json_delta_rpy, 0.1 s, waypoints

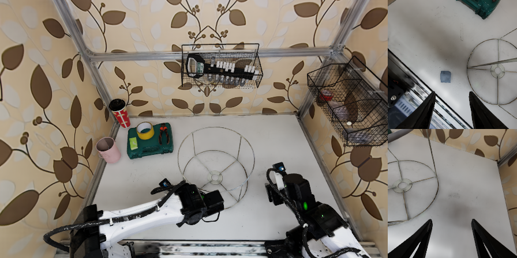R 209 -281 145, 77 -2 -64, 12 -98 17, 68. L 155 99 161, 45 24 -86, 60 -79 10, 55. Camera -107 42 879, 66 -3 -75, -9 -100 -4

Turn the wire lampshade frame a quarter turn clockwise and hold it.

{"right": {"position": {"x": -12.2, "y": 11.0, "z": 11.1}, "rotation": {"roll": -0.3, "pitch": 1.9, "yaw": 1.9}}, "left": {"position": {"x": 3.7, "y": 0.5, "z": 43.7}, "rotation": {"roll": 2.3, "pitch": 0.4, "yaw": 0.5}, "grip": 0.58}}
